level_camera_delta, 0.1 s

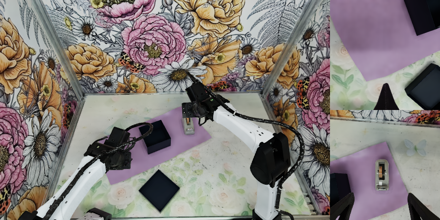R 133 703 583, -6 79 61, 100 0 9, 79. L -185 768 353, -1 94 33, 100 0 1, 0. Camera 894, 0 77 64, 100 0 0

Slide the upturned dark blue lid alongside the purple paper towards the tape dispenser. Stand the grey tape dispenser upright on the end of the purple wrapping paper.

R499507500498499499501 L500500500500500500500
